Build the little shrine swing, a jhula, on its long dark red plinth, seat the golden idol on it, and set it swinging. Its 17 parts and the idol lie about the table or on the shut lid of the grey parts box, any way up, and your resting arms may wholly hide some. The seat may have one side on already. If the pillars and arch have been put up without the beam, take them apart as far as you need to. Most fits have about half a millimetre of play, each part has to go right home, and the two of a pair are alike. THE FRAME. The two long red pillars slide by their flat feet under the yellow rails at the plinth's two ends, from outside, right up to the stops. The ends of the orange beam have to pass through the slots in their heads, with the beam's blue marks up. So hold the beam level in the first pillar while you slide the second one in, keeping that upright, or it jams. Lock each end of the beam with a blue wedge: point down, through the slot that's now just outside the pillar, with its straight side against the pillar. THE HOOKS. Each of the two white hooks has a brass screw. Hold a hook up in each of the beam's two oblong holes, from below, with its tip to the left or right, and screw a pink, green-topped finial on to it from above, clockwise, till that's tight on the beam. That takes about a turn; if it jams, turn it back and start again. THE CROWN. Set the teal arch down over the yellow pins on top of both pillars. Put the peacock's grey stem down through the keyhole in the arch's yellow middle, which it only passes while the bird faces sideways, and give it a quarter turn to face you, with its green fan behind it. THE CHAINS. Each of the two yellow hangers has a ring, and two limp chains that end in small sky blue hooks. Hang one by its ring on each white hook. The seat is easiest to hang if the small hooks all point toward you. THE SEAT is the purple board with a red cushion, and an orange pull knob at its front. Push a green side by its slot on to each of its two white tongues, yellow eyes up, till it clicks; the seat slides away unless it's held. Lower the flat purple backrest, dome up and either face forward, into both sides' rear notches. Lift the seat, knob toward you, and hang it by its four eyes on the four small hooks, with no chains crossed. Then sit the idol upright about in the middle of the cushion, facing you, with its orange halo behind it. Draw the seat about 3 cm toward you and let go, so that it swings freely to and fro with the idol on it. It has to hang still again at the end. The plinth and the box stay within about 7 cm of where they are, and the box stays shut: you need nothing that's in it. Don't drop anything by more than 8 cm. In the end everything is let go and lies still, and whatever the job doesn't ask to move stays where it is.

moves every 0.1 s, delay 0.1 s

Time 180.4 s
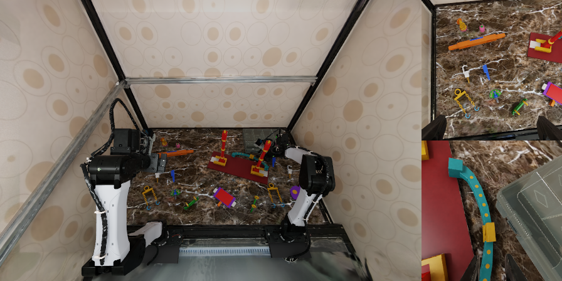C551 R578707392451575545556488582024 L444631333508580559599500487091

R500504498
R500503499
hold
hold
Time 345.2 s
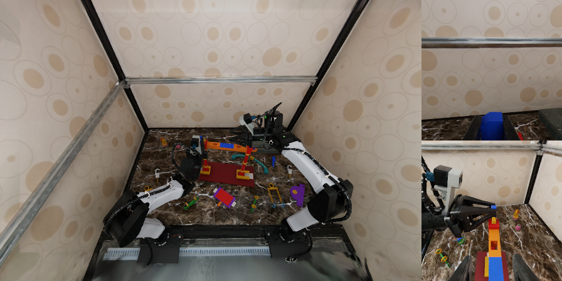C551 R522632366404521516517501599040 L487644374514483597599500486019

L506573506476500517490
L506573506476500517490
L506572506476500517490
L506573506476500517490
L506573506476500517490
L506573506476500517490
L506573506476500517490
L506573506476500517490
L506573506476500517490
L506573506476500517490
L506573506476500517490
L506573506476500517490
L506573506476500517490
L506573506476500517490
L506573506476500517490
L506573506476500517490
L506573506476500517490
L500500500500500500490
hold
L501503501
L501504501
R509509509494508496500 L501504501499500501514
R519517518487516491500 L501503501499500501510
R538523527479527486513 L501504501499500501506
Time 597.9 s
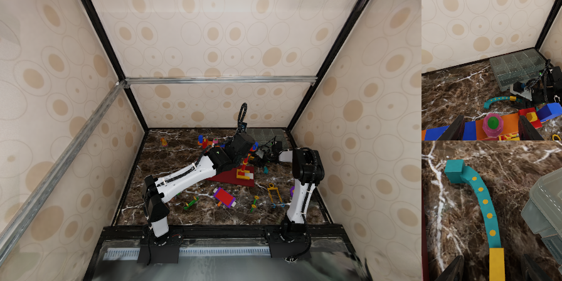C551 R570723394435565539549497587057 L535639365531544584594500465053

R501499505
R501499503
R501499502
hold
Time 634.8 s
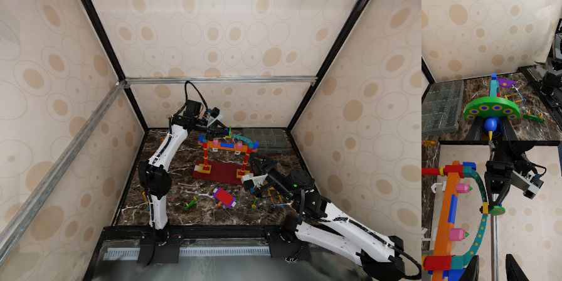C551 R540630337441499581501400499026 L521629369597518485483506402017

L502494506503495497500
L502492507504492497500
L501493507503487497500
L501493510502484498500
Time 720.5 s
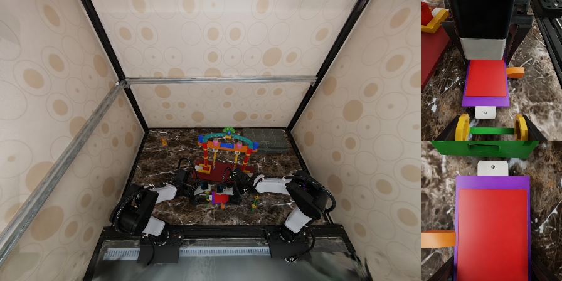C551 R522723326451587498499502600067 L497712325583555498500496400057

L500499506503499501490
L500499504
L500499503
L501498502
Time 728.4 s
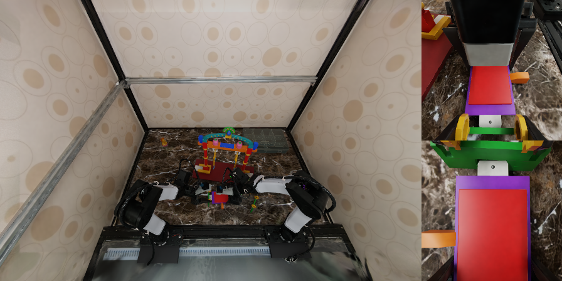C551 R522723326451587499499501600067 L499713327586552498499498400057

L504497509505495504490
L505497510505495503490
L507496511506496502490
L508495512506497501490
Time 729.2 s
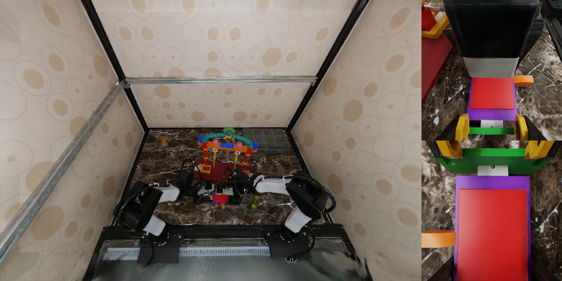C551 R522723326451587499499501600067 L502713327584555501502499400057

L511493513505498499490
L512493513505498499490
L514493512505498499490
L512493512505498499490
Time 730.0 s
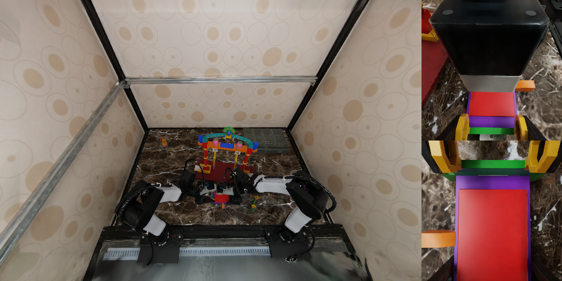C551 R523723327452588499499500600067 L505713327583556502502500400057

R496500499 L500500500500500500490
R496500498
R496500498
R496500498
R498500499
R500500500500500500490
R500500500500500500514
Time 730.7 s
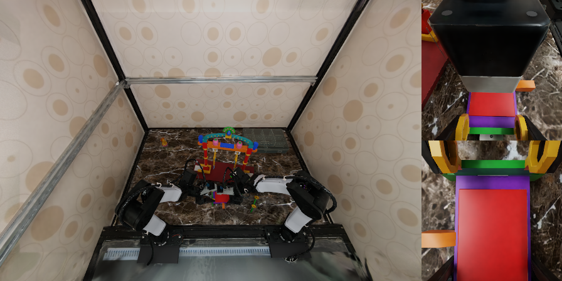C551 R523723327452588499499500600067 L505713327583556502502500400057

R500500500500500500512
R501501500500500500509
R505502498
R511499495498500496500
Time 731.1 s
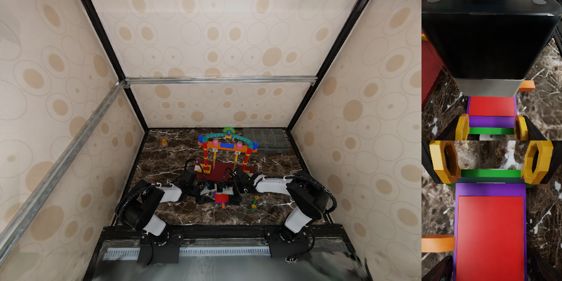C551 R522722327450587500498499600078 L505713327583556502502500400057

R515494492497500495500
R521486490496500495500
R525480489495499494500
R530473489495501494500
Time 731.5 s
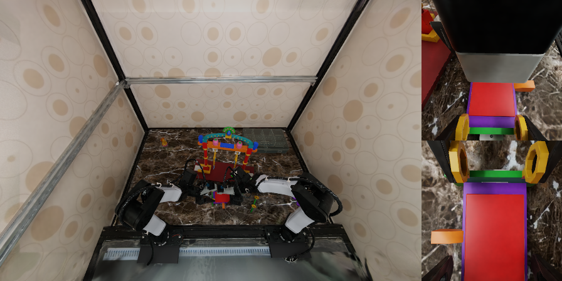C551 R524717326451587500498500600078 L505713327583556502502500400057

R535469490495502493500
R553478484493510490504
R568488478492516486500
R580499470491523485509
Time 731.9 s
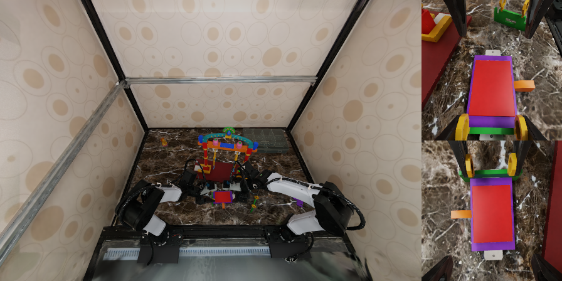C551 R536703325451587506510499600083 L505713327583556502502500400057

R586507464489528484507
R583513461489530485506
R576515460490530487500
R555512471494523491500
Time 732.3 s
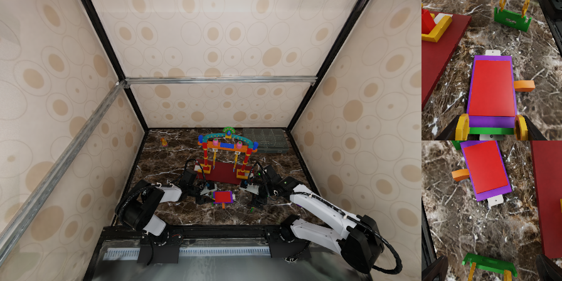C551 R557700317457588518538500593090 L505713327583556502502500400057

R537507484497517495500
R522508491496510495500
R516514492494506494500
R513516491493503493500
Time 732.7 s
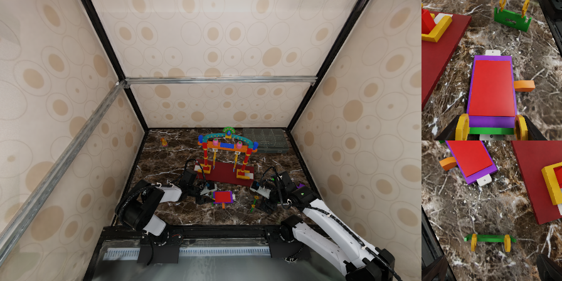C551 R561698316457587525546498589090 L505713327583556502502500400057

R512516492494503493500
R512516492494503493500
R512515493494503493500
R510513494495502494500
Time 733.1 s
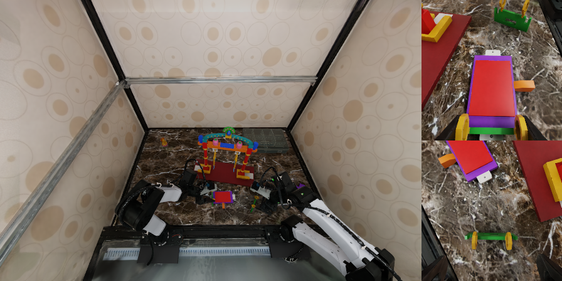C551 R562700315459588523547499588090 L505713327583556502502500400057

R507509496497501496500
R504505498
R502502499
hold
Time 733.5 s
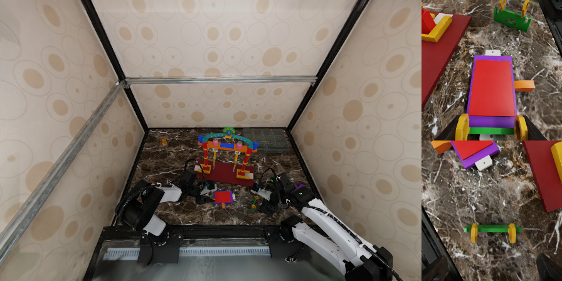C551 R564702314463590521549500587090 L505713327583556502502500400057

hold
hold
R495501506503499502500
R490503512505499503500
R487509515505499504500
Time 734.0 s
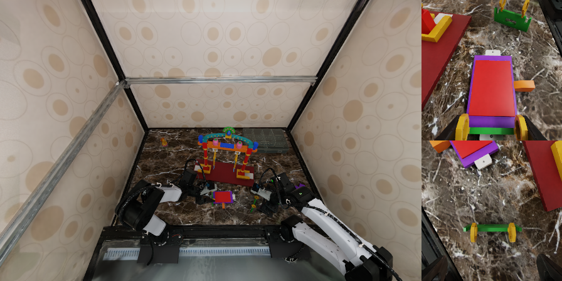C551 R564704315463590522549499587090 L505713327583556502502500400057

R486514516505500504500
R488510513504500504500
R488508511504500504500
R488506511504500503500
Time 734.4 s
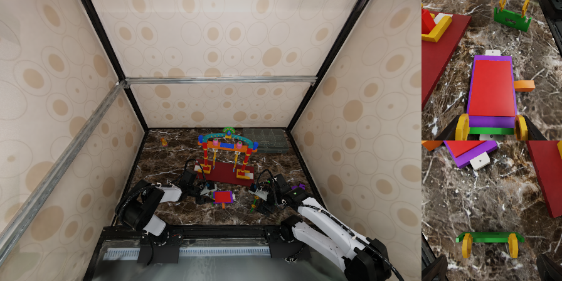C551 R562708317462590522549499587090 L505713327583556502502500400057

R490505509504500503500
R491506508503501502500
R491505508503501502500
R491504507503501502500
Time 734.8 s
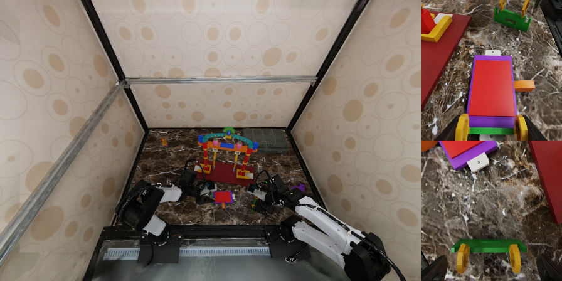C551 R561712317462590521548500588090 L505713327583556502502500400057

R494503506502501502500
R496503504501501501500
R497504503
R497504501499501501500
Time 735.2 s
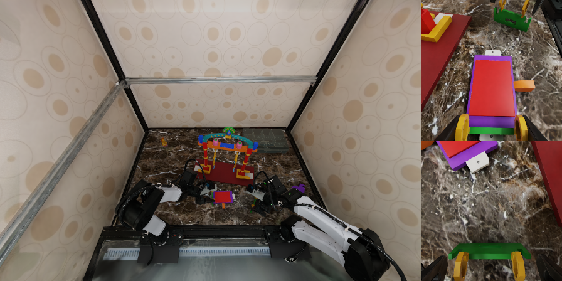C551 R560714317462590521549500587090 L505713327583556502502500400057

R498503500
R497501501
R497499502
R496498503
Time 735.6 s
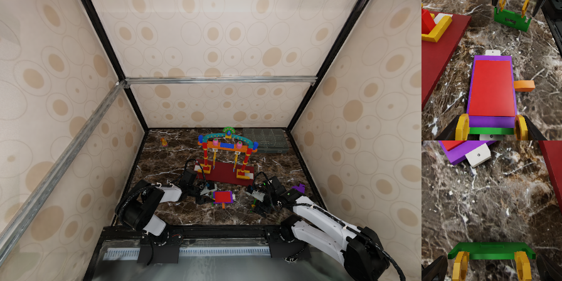C551 R561715316463591520549501587090 L505713327583556502502500400057

R495497503
R495497503
R495497503
R496498503
R497498502
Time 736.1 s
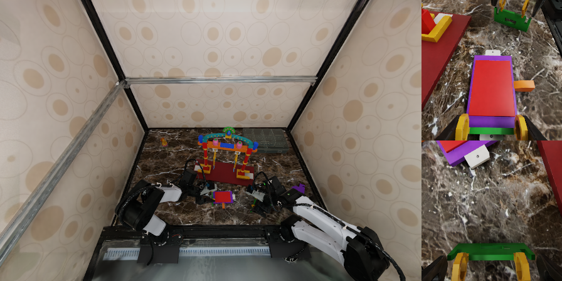C551 R560715317462590521550501587090 L505713327583556502502500400057

R498499501
R498499499
hold
hold
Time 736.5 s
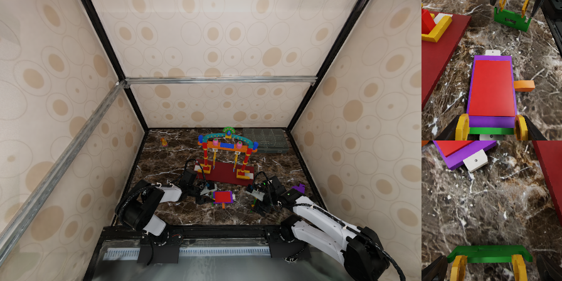C551 R560715317462590521549500587090 L505713327583556502502500400057

hold
hold
hold
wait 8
R500501500499500499460
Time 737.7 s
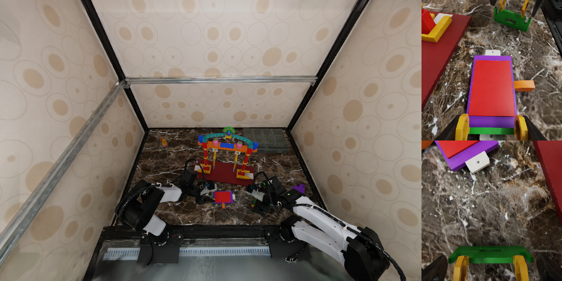C551 R560714317461590521549501587090 L505713327583556502502500400057

R500501500499500499460
R500501500500500499472
R501501500500500499488
R501500500500500499488
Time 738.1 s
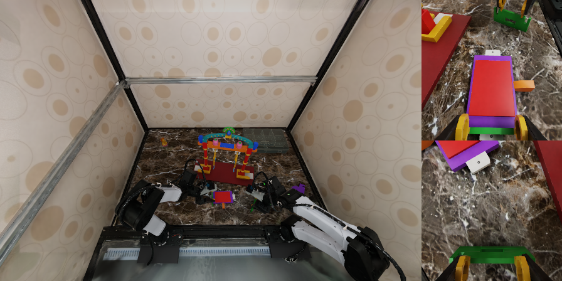C551 R559714317461590521549501587057 L505713327583556502502500400057

R501500501500500499488
hold
hold
hold
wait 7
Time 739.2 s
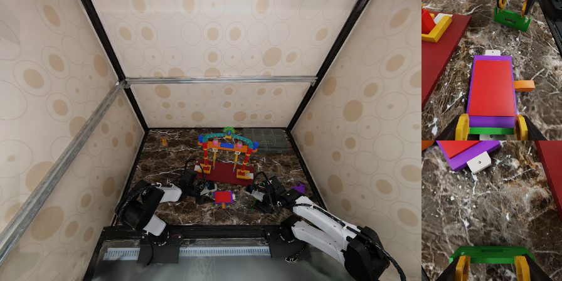C551 R559714317461590521549501587057 L505713327583556502502500400057

hold
hold
R501494501
R500487501
R492483503501493502490
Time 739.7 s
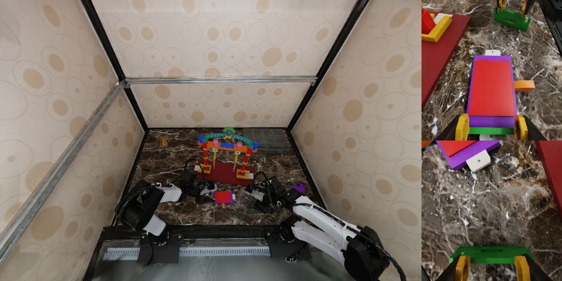C551 R560714317463591520549501587057 L505713327583556502502500400057

R483482505502487504490
R472487513503478505490
R463490519505471506490
R459494521504468506490
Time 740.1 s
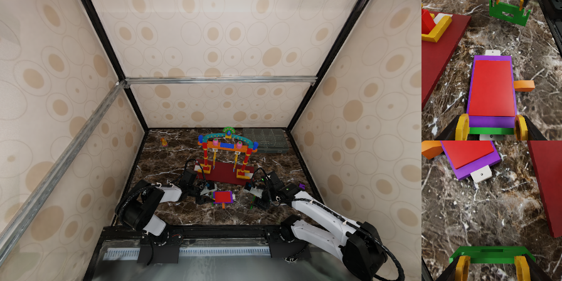C551 R555711322462591513533501594057 L505713327583556502502500400057

R458494521505466507490
R459492519506469508490
R460494517505472507490
R469500509503481505490
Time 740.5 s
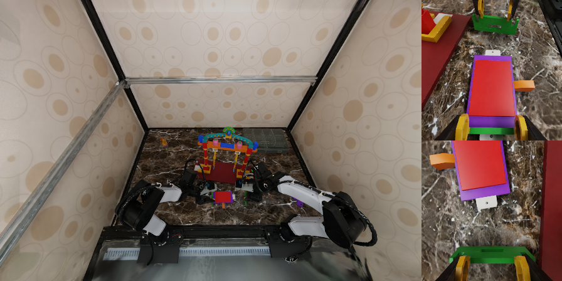C551 R545711328459591504507499600057 L505713327583556502502500400057

R476504504501489503490
R481505499500495503490
R481504498499497503490
R483501498500498504490
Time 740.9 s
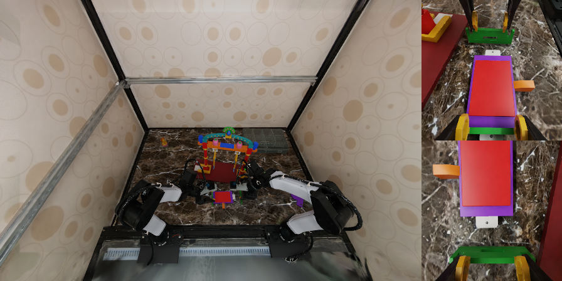C551 R540714328460592500499500600057 L505713327583556502502500400057

R485500498499499504490
R489499498499500504490
R492499498499500503490
R493498499499501503490
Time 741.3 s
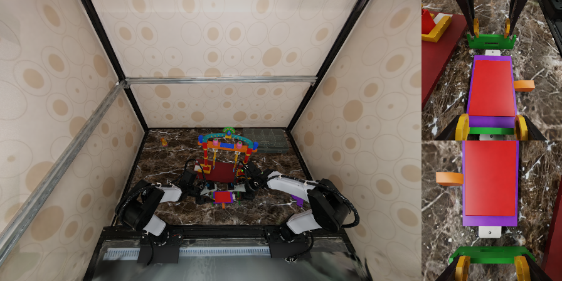C551 R539714328459591500498499600057 L505713327583556502502500400057

R493498499499500503490
R494498499499500503490
R494498499499500503490
R494498499
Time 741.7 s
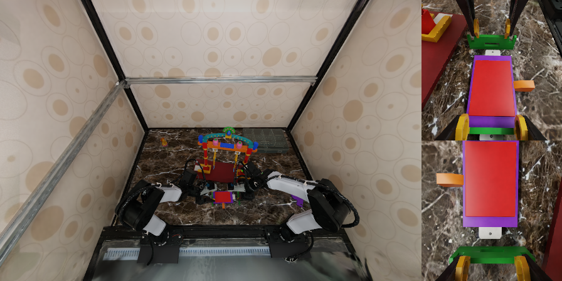C551 R538714328459591500499499600057 L505713327583556502502500400057

R495498499
R496499499
R497499499
R498499499
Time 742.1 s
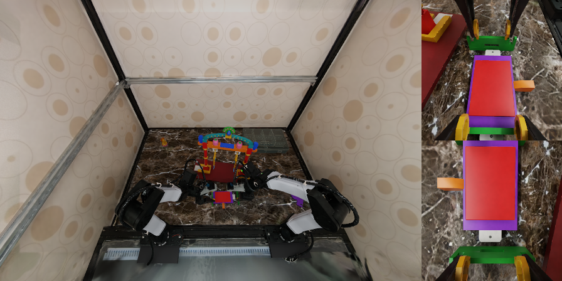C551 R537714327457590499499500600057 L505713327583556502502500400057

hold
hold
hold
hold
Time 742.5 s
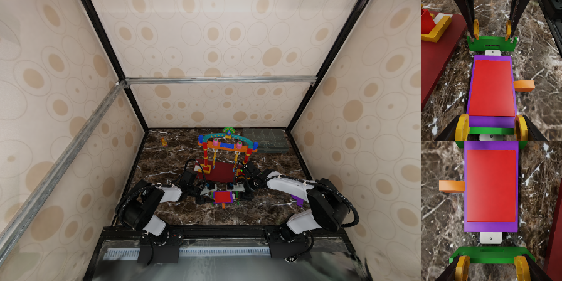C551 R537714327457590499499500600057 L505713327583556502502500400057

R499500500
R498501501501501500490
R497502500
R497503500
R497504499
R498505499
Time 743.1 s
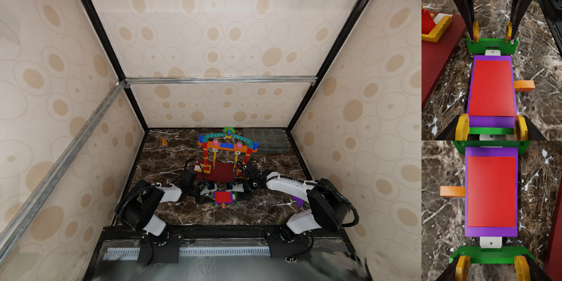C551 R535714327456590499499500600057 L505713327583556502502500400057

R500505499
R500504500
R501503501
R501503501
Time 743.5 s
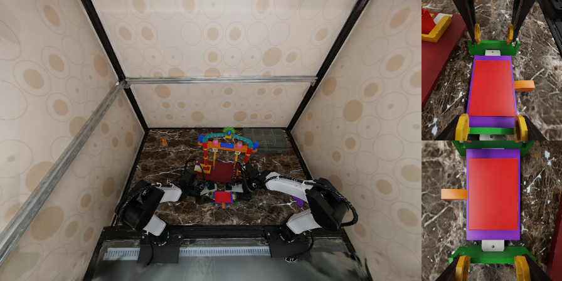C551 R535714327456590499499501600057 L505713327583556502502500400057

R501503501
R501503501
R502502501
R502502501
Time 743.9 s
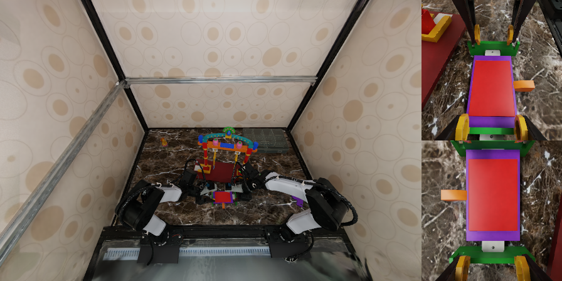C551 R534714327456590499499500600057 L505713327583556502502500400057

R502502501
R502502500
R502502500
R502502499
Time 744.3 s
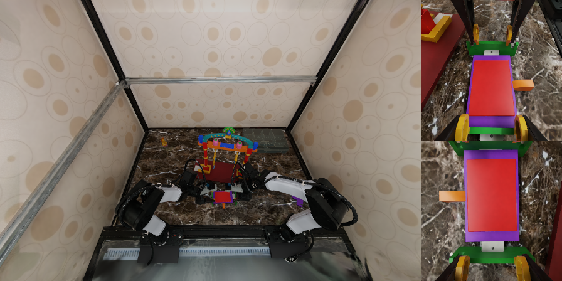C551 R534714327456590500499499600057 L505713327583556502502500400057

R502502499
R502502499
R502502498
R502502499
R502502499
R502502499
R502501499
R502502499
R502502499
R502502499
R501501499499499500490
R500501500
R498501501499498500490
R495501501
R493501501
R490501502
R488501501
